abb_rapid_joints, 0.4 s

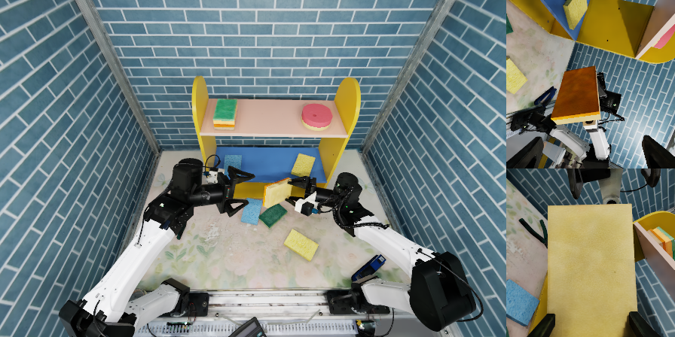R joints 19 73 41 26 -54 -65, 290 -60 282, 29 96 -7, 49 -8 87, 57. L joints -24 63 66 -28 42 -88, 245 68 352, 34 -89 -32, 34 -20 92, 93. Camera -118 59 894, 63 -1 -77, -1 -100 0
T_ROB_R: MoveAbsJ [18.8,72.9,41.0,25.9,-54.3,-65.4], vmax, fine, tool0;
T_ROB_R: g_MoveTo 56.6;
T_ROB_L: MoveAbsJ [-24.0,63.0,66.3,-27.6,41.7,-87.7], vmax, fine, tool0;
T_ROB_L: g_MoveTo 93.0;

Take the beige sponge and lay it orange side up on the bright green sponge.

T_ROB_R: MoveAbsJ [18.7,73.9,40.7,28.4,-54.1,-64.5], vmax, fine, tool0;
T_ROB_R: g_MoveTo 40.0;
T_ROB_L: MoveAbsJ [-28.5,59.8,57.4,-16.3,42.4,-101.9], vmax, fine, tool0;
T_ROB_L: g_MoveTo 93.5;
